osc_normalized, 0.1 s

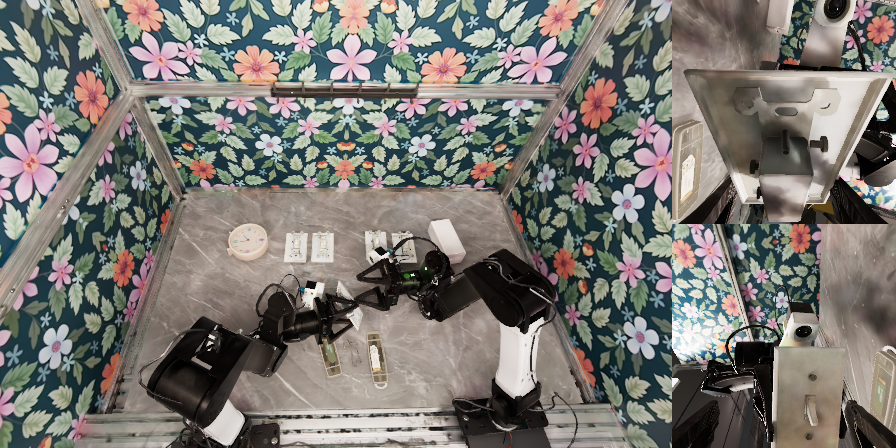R 282 -10 150, -6 100 1, -11 0 -99, 91. L 226 21 134, 18 -97 -16, 22 -12 97, 66. Camera -108 106 923, 61 -8 -79, -11 -99 2

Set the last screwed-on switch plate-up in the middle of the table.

[0.000, 0.000, 0.000, 0.000, 0.000, 0.000, -0.99, 0.000, -0.003, -0.003, -0.010, -0.008, -0.001, 0.45]
